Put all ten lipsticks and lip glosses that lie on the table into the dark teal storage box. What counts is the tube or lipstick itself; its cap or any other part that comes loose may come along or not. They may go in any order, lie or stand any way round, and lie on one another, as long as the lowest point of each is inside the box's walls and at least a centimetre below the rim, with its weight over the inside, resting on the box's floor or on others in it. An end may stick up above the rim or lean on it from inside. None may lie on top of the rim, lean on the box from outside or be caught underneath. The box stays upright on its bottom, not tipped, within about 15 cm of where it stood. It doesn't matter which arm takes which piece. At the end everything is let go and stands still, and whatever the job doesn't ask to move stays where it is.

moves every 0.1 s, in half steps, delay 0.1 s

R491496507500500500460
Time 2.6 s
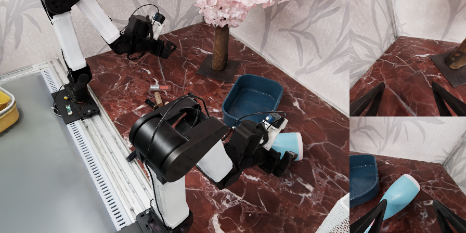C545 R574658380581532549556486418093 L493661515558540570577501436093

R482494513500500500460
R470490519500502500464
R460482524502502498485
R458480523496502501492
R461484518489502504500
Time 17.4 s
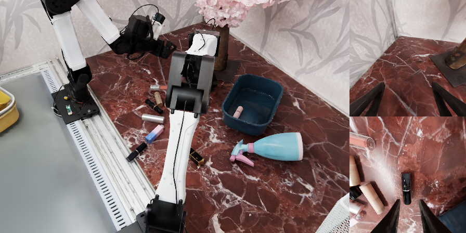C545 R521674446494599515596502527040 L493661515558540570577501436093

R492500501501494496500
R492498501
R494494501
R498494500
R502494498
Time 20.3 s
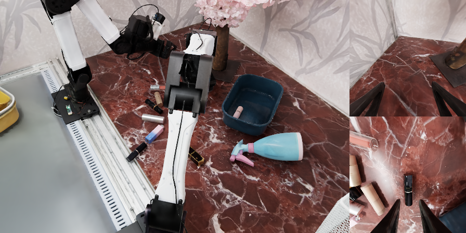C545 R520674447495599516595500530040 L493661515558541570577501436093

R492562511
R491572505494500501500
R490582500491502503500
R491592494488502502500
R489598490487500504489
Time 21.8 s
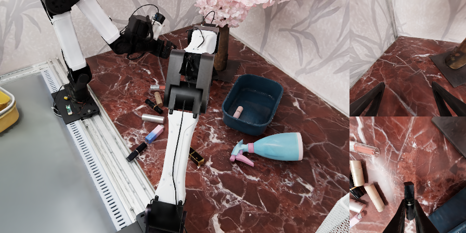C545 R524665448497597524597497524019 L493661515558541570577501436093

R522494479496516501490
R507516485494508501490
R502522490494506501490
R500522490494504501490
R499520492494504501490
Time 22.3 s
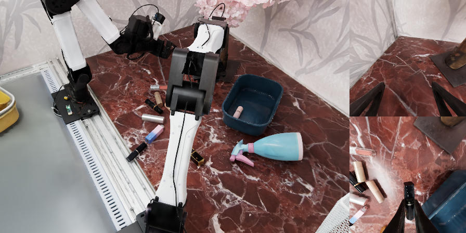C545 R527662445499597524598497518019 L493661515558541570577501436093

R501518494
R501512496
R501512496
R500512498
R500508500
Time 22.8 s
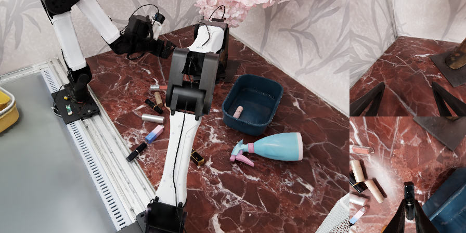C545 R527663445499597523599497516019 L493661515558541570577501436093

R500506502
R500506502
R500506500
R500506500
R500506502
R500506502
R500506502
R502506500
R502504500
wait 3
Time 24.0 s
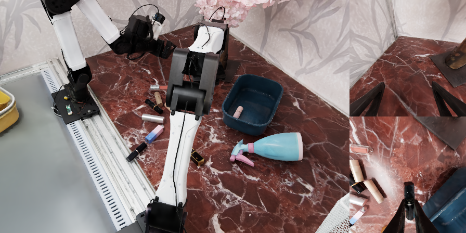C545 R527664445499598522599497516019 L493661515558541570577501436093

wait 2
R515490492500504500490
R531482483500508500490
R551466474498520502490
R567452464498530502490
R576448460498536502490
R577458454495538503490
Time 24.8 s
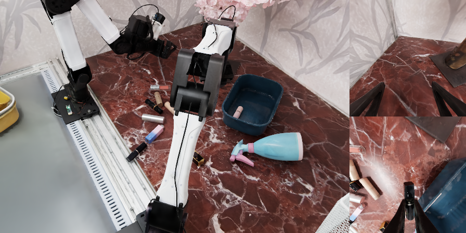C545 R536660441501598522600498505019 L493661515558541570577501436093

R571480449493538505490
R571498451493538503490
R564526454493538503490
R558544457493538503490
R551560464496538501490
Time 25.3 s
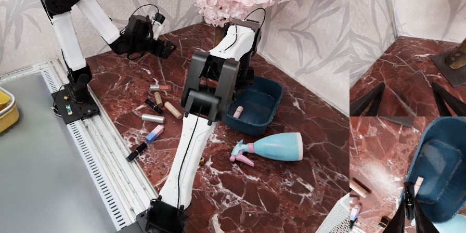C545 R551663431503599515598501479019 L493661515558541570577501436093

R551558476500538500490
R538536490505528497490
R535530498507526497490
R529532499505524497490
R525538494502524498490
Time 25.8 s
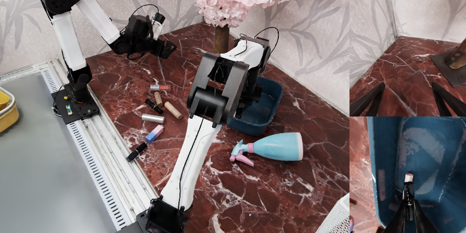C545 R556671428504599515593501463019 L493661515558541570577501436093

R526538490500522498490
R522536489500518498490
R520532491500516498490
R517526493500514498490
R515522494500512498490
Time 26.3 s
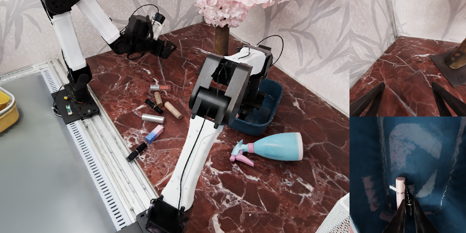C545 R559676427506599514589501455019 L493661515558541570577501436093

R513522492498510498490
R514524490498506500490
R512522490
R510520489498504500514
R508518489498504500512
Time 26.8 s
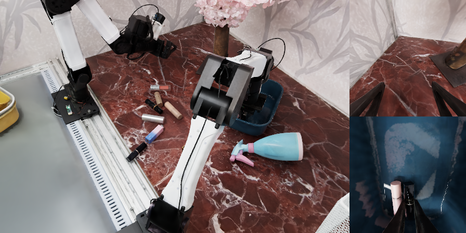C545 R560678427507599515588501453025 L493661515558541570577501436093

R506518489498502500511
R506514491
R504512490
R503510492
R504510490
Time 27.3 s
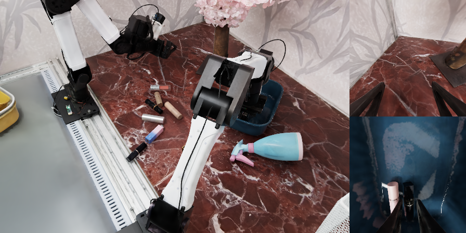C545 R560679427507599515588501453030 L493661515558541570577501436093

R503506492
R505504495
hold
hold
hold
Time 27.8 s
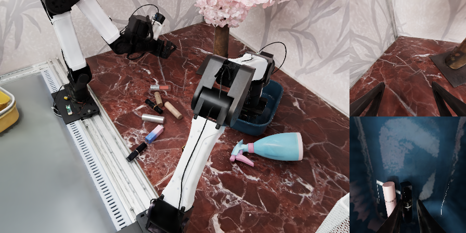C545 R561680426507599514588500452030 L493661515558541570577501436093

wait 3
R502480502
R504462503
R498434498498496500500
R495412495500490500500
R481406483498480502512
R468402470496470501512
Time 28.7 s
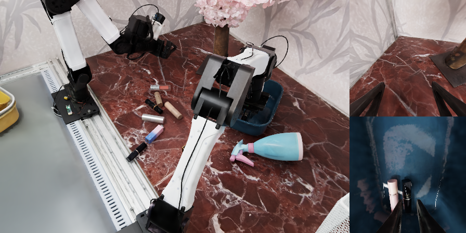C545 R560673425506599512590500456038 L493661515558541570577501436093

R456394460498462500507
R450386459502458498500
R440392456504456499500
R433410450502456500500
R424432447499454504500
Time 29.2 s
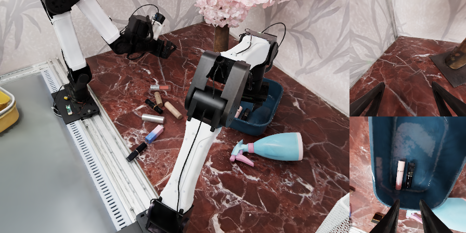C545 R554658416505599512597498476042 L493661515558541570577501436093

R417442448501452504500
R415448447501452504500
R415448447503452505500
R417452448506454503500
R415460447506454503500
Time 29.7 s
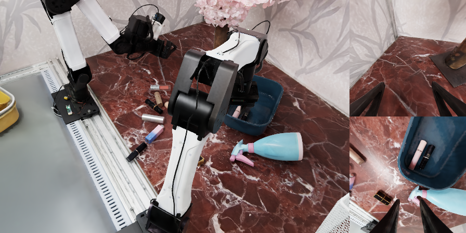C545 R543653407501599510600499499042 L493661515558541570577501436093

R416470445506454503500
R417476450508454503500
R419486450507454505500
R421494452509454506500
R426508457512454504500
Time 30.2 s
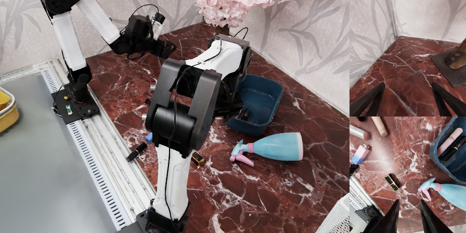C545 R527654393496600508596502527042 L493661515558541570577501436093

R429520462512454504500
R441536474512454504500
R452544486513454504500
R467530501514466502500
R480526511516468503500
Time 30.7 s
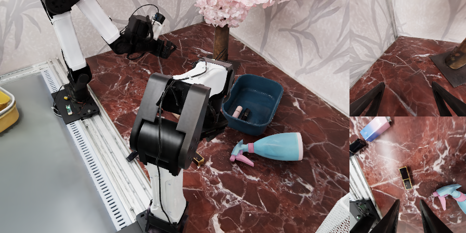C545 R519664385492600506588504548042 L493661515558541570577501436093

R487520520518472501500
R489522518516472503500
R488522514512476504500
R489516516510480504500
R488518514507484505500
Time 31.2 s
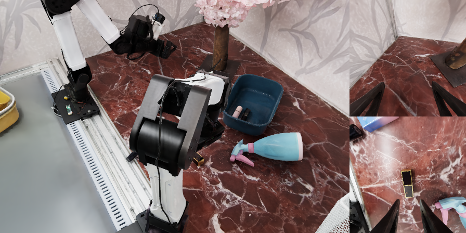C545 R518670387492599510581501558042 L493661515558541570577501436093

R486516510505486505500
R485516508505488507500
R485514508505490507500
R485514508503490507500
R485510508503492507500
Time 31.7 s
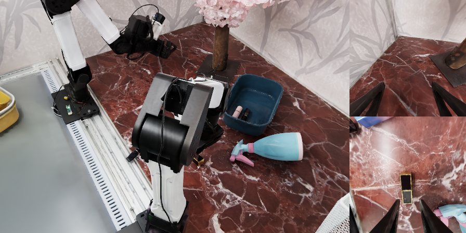C545 R518673387492599511579500562042 L493661515558541570577501436093

R485506506503492507500
R483500503503494507500
R483498503503494507500
R483498503501494506500
R484498501501494506500
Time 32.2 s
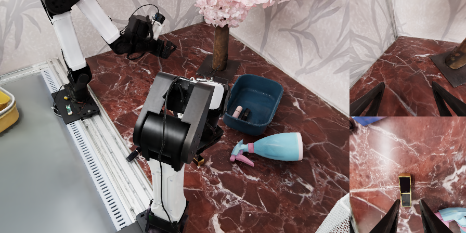C545 R518674388491599511578500563042 L493661515558541570577501436093

R486498502501496506500
R490498500
R494498501
R496498499
hold
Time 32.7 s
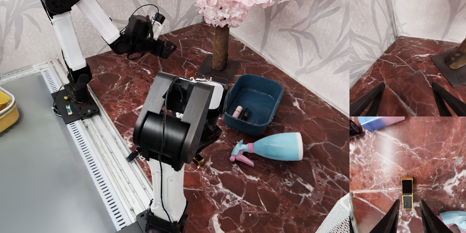C545 R517674389488599512577501564042 L493661515558541570577501436093

hold
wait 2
R496518499
R492536501
R491544503
R497542508
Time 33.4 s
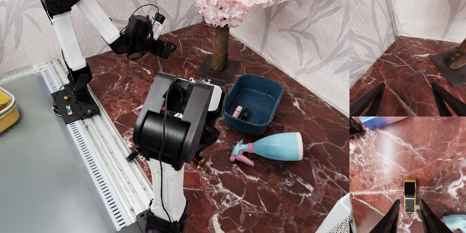C545 R514678387487599510575503566042 L493661515558541570577501436093

R504530515
R506522515505504497500
R506520513505504497500
R505520509
R503522505500504498490
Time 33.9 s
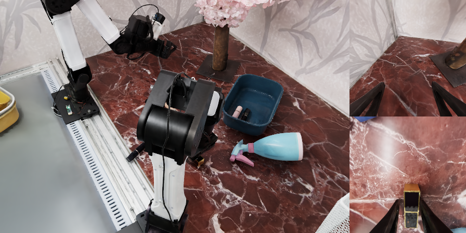C545 R515682388488599512575501566042 L493661515558541570577501436093

R504524503500504498490
R502522500498504500480
R499522496496504499485
R505490497496504499474
R508456499496504499478
